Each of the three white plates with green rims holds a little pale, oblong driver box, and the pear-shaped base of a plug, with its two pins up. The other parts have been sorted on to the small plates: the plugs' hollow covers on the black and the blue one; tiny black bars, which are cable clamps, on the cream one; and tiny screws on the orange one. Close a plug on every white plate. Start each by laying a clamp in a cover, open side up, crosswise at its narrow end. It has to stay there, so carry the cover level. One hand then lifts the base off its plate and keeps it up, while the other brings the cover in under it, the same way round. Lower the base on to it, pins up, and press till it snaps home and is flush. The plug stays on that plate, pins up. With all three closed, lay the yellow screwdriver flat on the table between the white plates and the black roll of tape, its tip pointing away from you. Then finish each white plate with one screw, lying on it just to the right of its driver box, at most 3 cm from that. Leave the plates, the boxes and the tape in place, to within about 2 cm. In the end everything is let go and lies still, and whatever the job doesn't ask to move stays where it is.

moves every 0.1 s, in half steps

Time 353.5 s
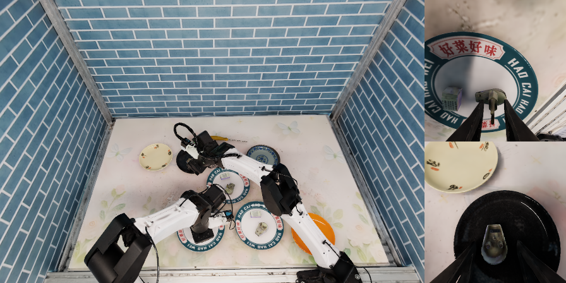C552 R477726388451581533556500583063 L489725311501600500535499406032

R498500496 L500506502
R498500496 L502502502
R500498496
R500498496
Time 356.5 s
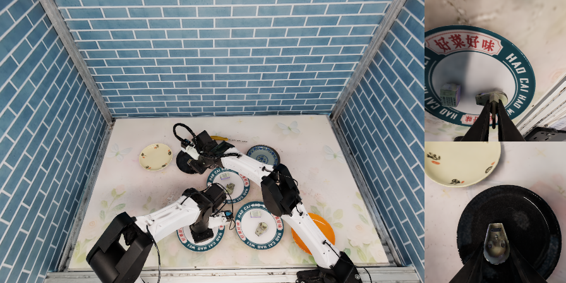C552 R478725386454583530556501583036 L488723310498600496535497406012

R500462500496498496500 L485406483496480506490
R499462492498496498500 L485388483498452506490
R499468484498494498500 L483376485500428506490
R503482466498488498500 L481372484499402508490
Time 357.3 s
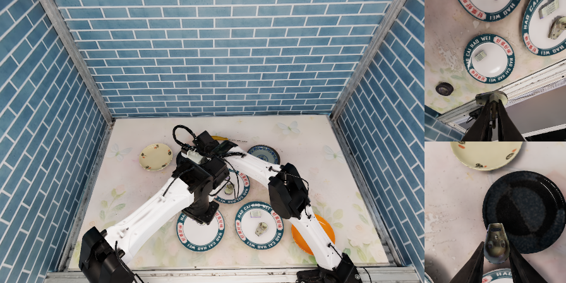C552 R483719373456588520547503588036 L490686312501600499591499458012

R502436422515468519500 L492394501509378491490
R507454416513468517500 L490428499509402489490
R511468413511468513500 L490448501509424489490
R513474413509466513500 L488470499507450493490
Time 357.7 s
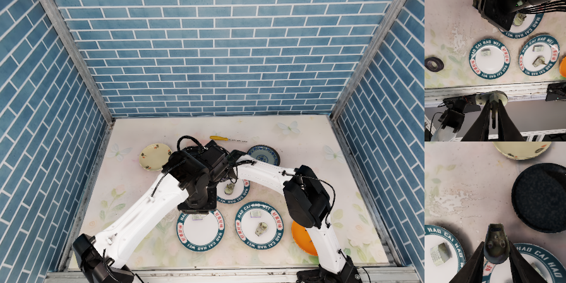C552 R488717357452587514533503594036 L490676313506600505600494501012

R511474413509466513500 L490474499506470494490
R513472411509466515500 L490478499506484496490
R513472409509468515500 L490480499506490496490
R513474409509468515500 L490482499506494496490
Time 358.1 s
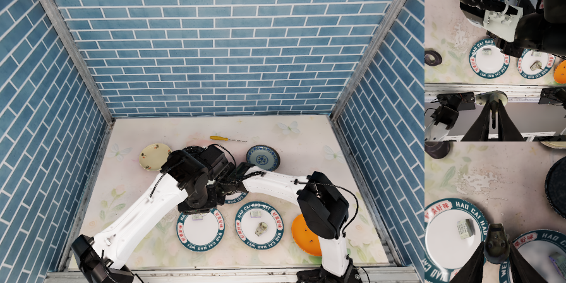C552 R493717341450587506518504598036 L490675313506600505599493509012

R513478409509468513500 L490484499506494498490
R513482411507468513500 L490486499506496498490
R515488413507468513500 L492490501
R508492420507470515500 L496496502
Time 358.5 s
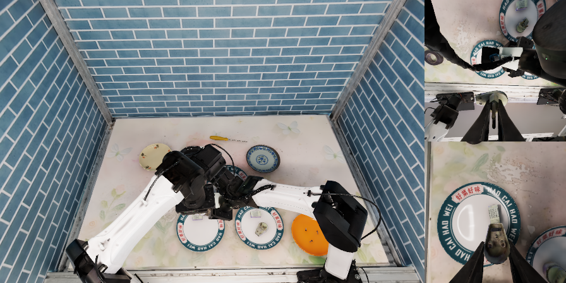C552 R497717326449586499503503600036 L489673313507599508599492511012

R502496428507474515500
R484498445507478517500
R471498456507482519500
R462502471504488520500
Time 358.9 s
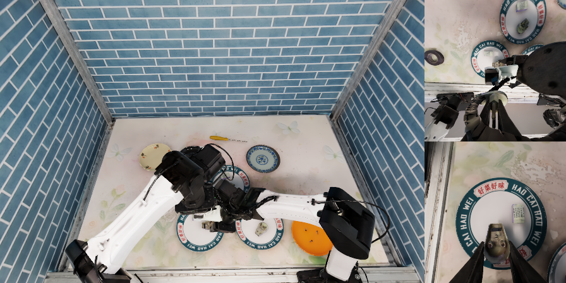C552 R497719316447585494492502600036 L489673313507599508599492512012

R457506481502492520500
R459512489501496516500
R462522493499498512500
R472530494497500508500
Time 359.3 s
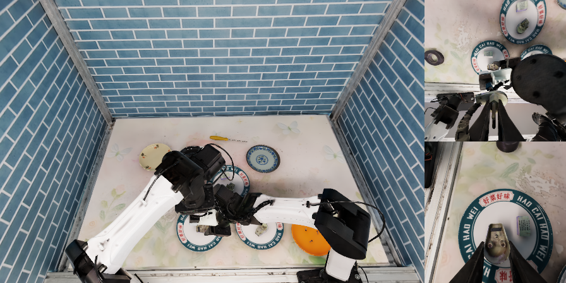C552 R492720314443582494489499599036 L489673313507599508599492512012

R480528494496500506500
R488520497496500506500
R494518498
R496516496
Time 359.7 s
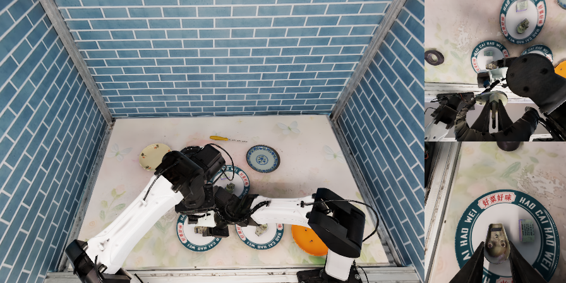C552 R491722314442581494489499599036 L489673313507599508599492512012

R498516496
R498516496
R498516496
R498516496
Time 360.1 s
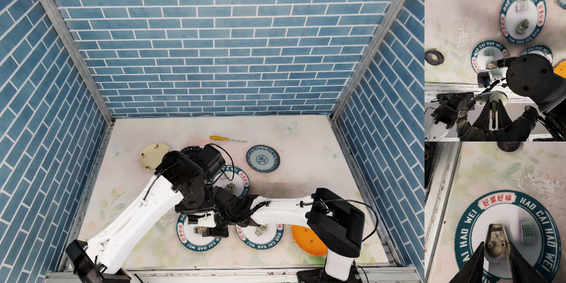C552 R490723313442581493489500599036 L489673313507599508599492512012

R500514496
R500506498
hold
R498496502
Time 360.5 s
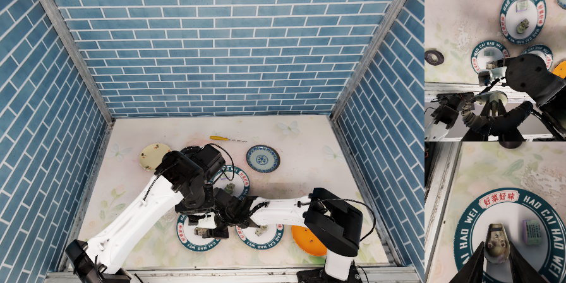C552 R490724313441580492489501599036 L489673313507599508599492512012

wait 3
R500500502
hold
R500504502
R498508502
R498510502
R500514502
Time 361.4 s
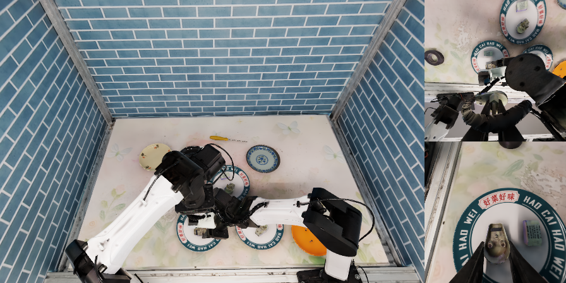C552 R490724313441580492489501599036 L489673313507599508599492512012

R500512500
R502512500
R502510500
R500508500
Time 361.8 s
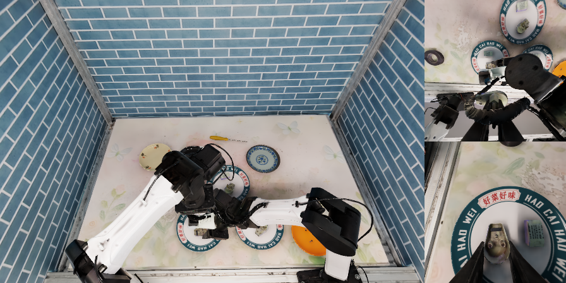C552 R490725313441580492489501599036 L489673313507599508599492512012

R500506500500500498514
R500504500
R500504502500500498496
R500502502500500498489
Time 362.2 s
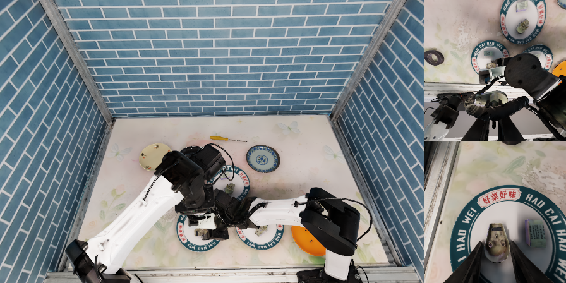C552 R490726313441580492489502599040 L489673313507599508599492512012

R500500502502500500495
hold
hold
hold
R500498502502500500512
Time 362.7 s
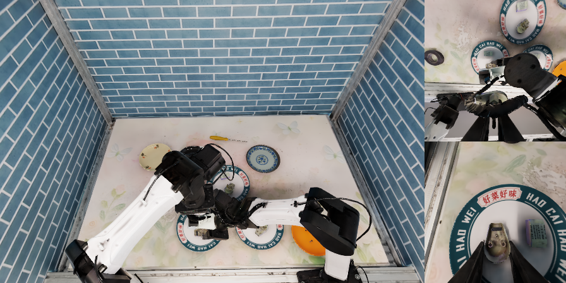C552 R490726312441581492489502599040 L489673313507599508599492512012

R500498502502500500512
R500498502502500500507
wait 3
R502494500500500498500
R504492498498500498500
R514480497
R522468496496500496500
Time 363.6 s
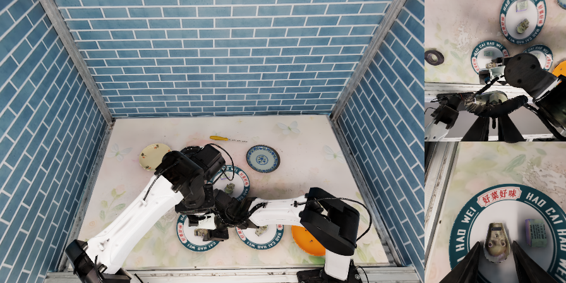C552 R491726312442581492489502599050 L489673313507599508599492512012

R548456496496500496500
R568444499496498498500
R580442526500500498500
R583448547502500496500
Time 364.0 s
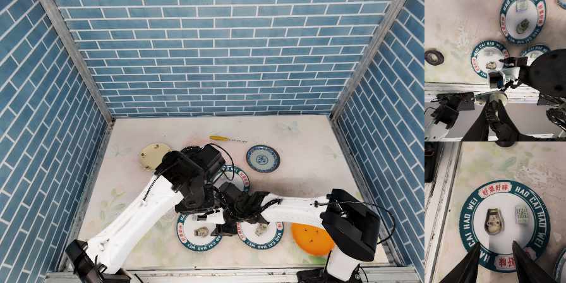C552 R499718316442581495491500600050 L489673313507599508599492512012

R564458583508502495488 L507514509502500496490
R545462610512502495488 L517530519506500494490
R523456636518502499493 L522568522506498494490
R514462650522502500500 L528594524507496493490
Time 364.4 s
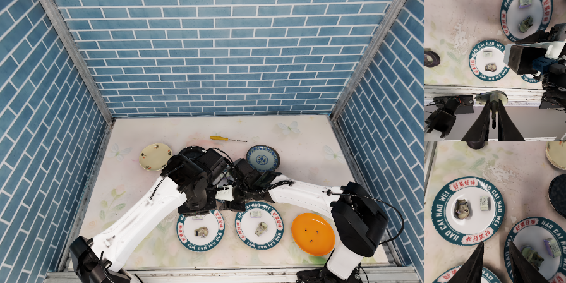C552 R506710337442581506498491600038 L490681314505600507599494512012

R516478652520502496500 L525620518504496494490
R518486650519504493500 L525626518504494494490
R518490656521504494500 L523620516504494494490
R519494658523506494500 L523614514504494496490
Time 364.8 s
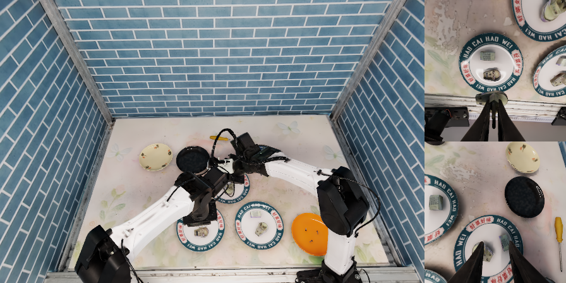C552 R507707365442579519503478598038 L490703313502600503599498514012

R521508658523506492500 L519598510502496496490
R522520656521508492500 L512582505500496498490
R522528656519508491500 L506552500500496498490
R524532654517508491500 L502534496500498500490
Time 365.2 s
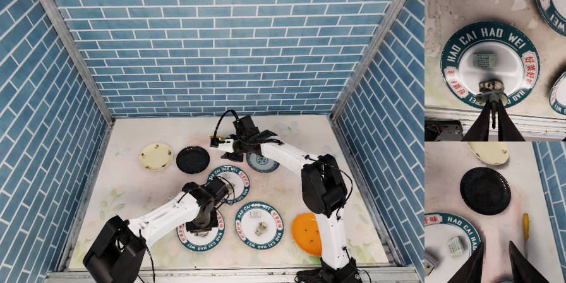C552 R509708389445577531507467594038 L490716313500600501599500515012

R522530650519508491500 L502516496
R522530646519508493500 L502508498
R517532616514506495500 L502504498
R511538589512504497500 L502504498
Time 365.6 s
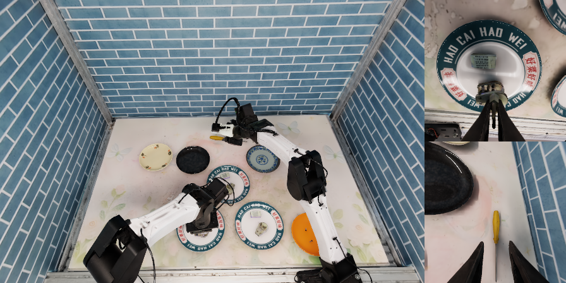C552 R511711415447573544511455589038 L490718313501600502599499516012

R509542543 L500504496
R505538516 L500504496
R504524504 L500502496
R502514502
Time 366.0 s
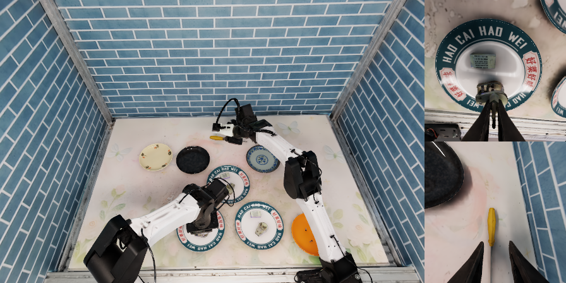C552 R512715419448573546511453588038 L490718312501600501599499516012

R502514502
R502514502
R502514502
R502514502
R502514502
R502514502
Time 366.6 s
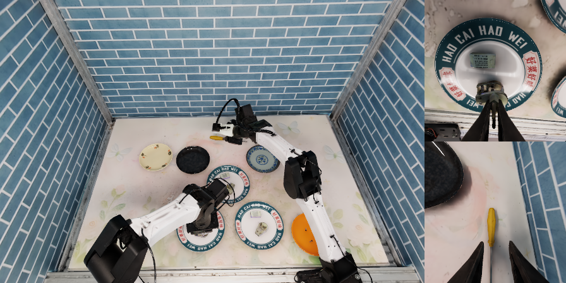C552 R512716420448573546511453587038 L490718312501600501599499516012

R502512502
R502504502
R502496502
R502492502
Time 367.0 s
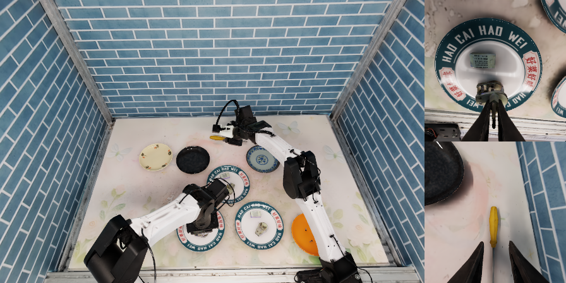C552 R512718420449573545511454588038 L490718312501600501599499516012

R500492502
R500494502
R498494500
R498494500
R498494500
R498494500
R500494500
R498494500
R498494500
R498494500
R498494500
R500494500
R500494500
R498496500 L498502500
R500494500
R498496500 L496504500500502500490
L496504500
L496504500
L496504502
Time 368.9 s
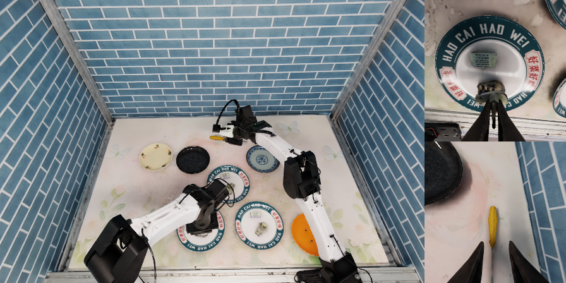C552 R513718420449573545511453588038 L490718312500600501599500516012

L498502502
L498502502
hold
hold
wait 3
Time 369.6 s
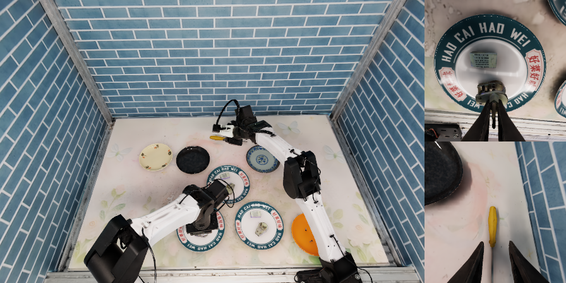C552 R513718420449573545511453588038 L490719312500600501599500515012

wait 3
L498502502
L498506502
L498508502
L500510502
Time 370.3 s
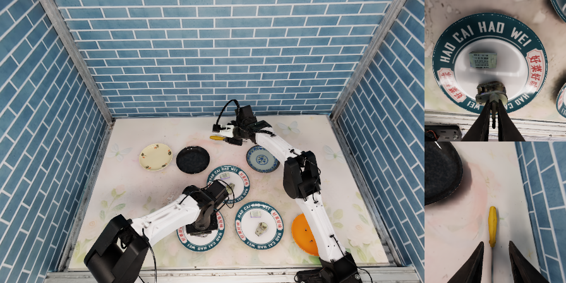C552 R513718420449573545511453588038 L490719312500600501599500514012

L500510504
L500512504
L500512502
L500516502
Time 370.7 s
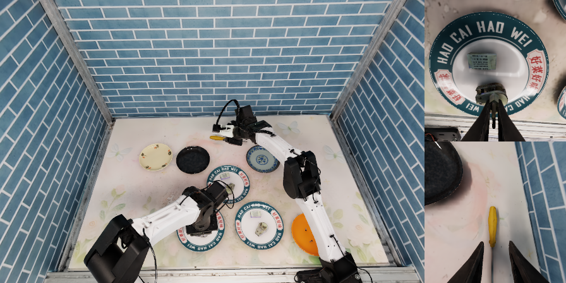C552 R513718420449573545511453588038 L490721312501600502599499514012

L500520502
L500528502
L500532502
L498536502
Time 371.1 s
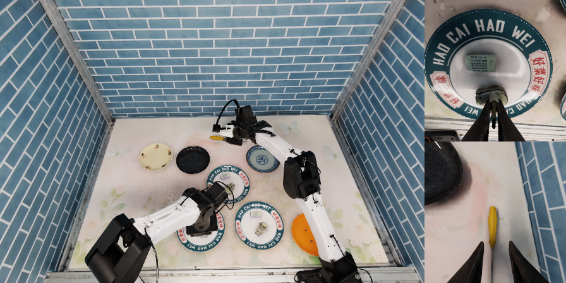C552 R513718420449573545511453588038 L490723312501600502599499514012

L498546500
L500550502
L498558500
L498564500
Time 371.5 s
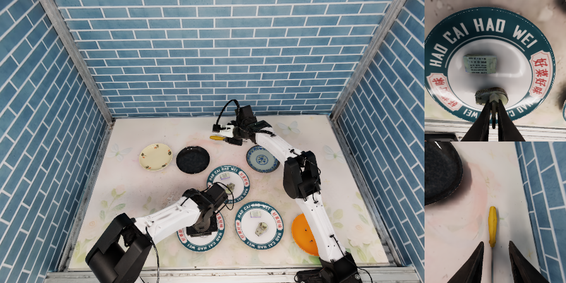C552 R513718420449573545511453588038 L490723312501600502599499514012

L498570500
L500570502
L500570502
L500568504
L502566504
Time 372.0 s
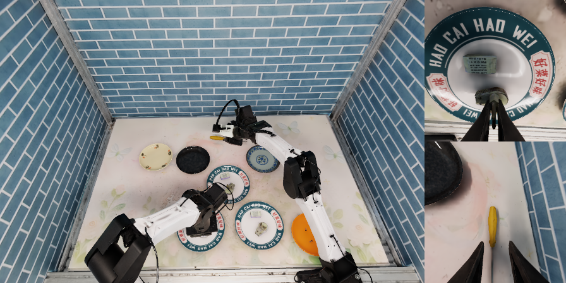C552 R513718420449573545511453588038 L490723312502600503599498514012

L502566504
L502568504
L502568504
L502568504
L502568504
L502568504
L500500500500500500490
hold
L496508496
L498508496
L498506498
L498504498
L498502498
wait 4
L498502498
L498502498
L498502498
L498502498
L498502498
R500502502 L498502498498500502517
R498506506 L498502498498500502517
R495520508502500498500 L498502498498500502514
R491538507 L498502498
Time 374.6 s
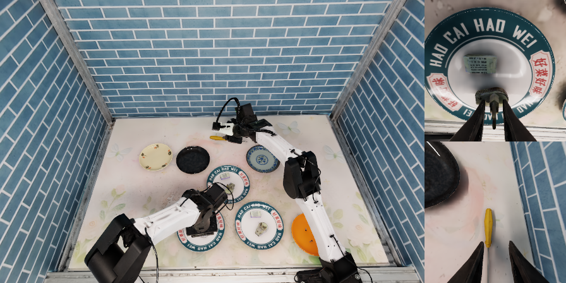C552 R512715421448571547512451587038 L490723312501600503599498514028

R492564505496500494500 L494498494496500504500
R491576507497500492500 L491492491496500504500
R491584509495500492500 L491474489496500506500
R490588503491498491500 L491456489496500504500
